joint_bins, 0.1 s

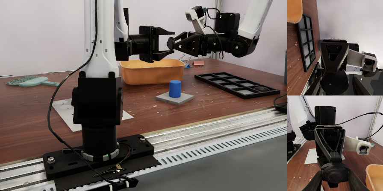R joints 25 104 30 77 -60 2, 276 -19 158, 11 99 -1, 99 -11 3, 40. L joints -28 102 35 66 59 -90, 274 -3 166, 7 -100 -1, 1 -1 100, 49. Camera -429 419 266, 86 -41 -32, -43 -90 0

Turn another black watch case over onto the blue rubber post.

128 128 128 128 128 128 96 128 128 128 126 128 128 113
